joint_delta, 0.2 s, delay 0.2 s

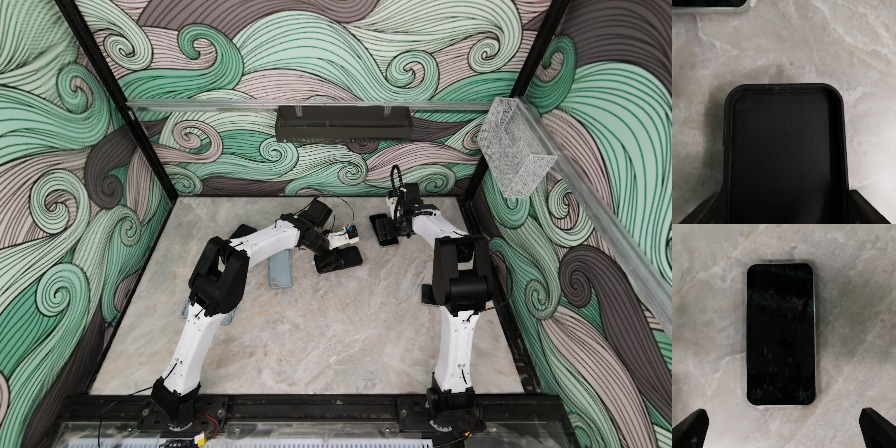R joints 5 122 91 -29 -4 -6, 518 -243 81, 51 12 -85, 22 -97 0, 93. L joints -34 136 109 -37 21 35, 426 -62 55, 14 -53 -83, -97 -26 0, 73. Camera -137 -51 883, 65 0 -76, 0 -100 0

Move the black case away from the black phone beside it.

R501506505502501501500 L501482494400582747483
